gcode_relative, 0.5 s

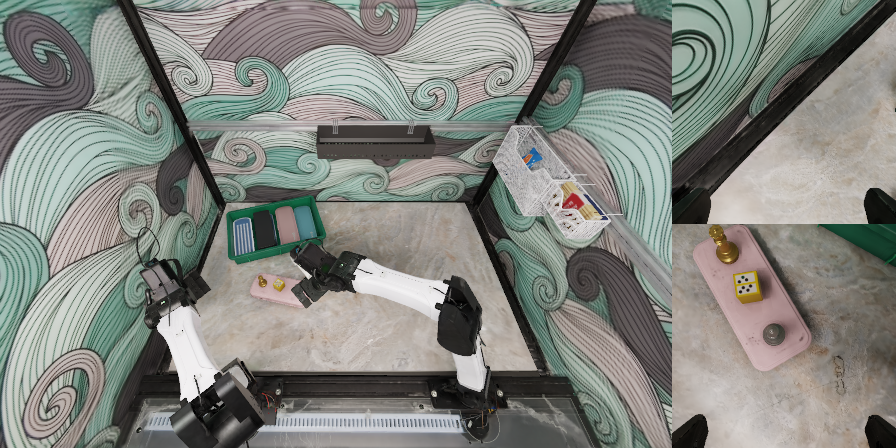R 262 129 156, 34 37 -86, 73 -68 0, 93. L 211 496 186, 46 48 -75, 71 -70 -1, 93. Camera -128 50 895, 65 1 -76, 1 -100 -1

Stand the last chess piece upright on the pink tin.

T1 G91 G1 X-0.6 Y0.0 Z0.5 A0.2 B-0.1 C-0.1 S93.5
T2 G91 G1 X0.0 Y0.0 Z0.0 A0.0 B0.0 C0.0 S93.8
